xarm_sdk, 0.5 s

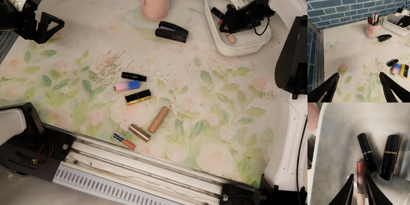R 511 -120 24, 18 43 -88, 64 -73 -23, 28. L 268 336 187, 73 -27 -63, -34 -94 1, 92. Camera -94 -62 694, 39 12 -91, 30 -96 0
right.set_servo_cartesian([510.9, -119.7, 23.6, -165.6, -24.2, 35.2])
right.set_gripper_position(257)
left.set_servo_cartesian([268.1, 336.1, 187.0, 178.9, -50.9, -19.2])
left.set_gripper_position(841)

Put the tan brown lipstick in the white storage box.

right.set_servo_cartesian([510.2, -117.3, 22.5, -165.0, -24.4, 35.4])
right.set_gripper_position(253)
left.set_servo_cartesian([267.9, 335.9, 186.8, 178.8, -50.8, -19.1])
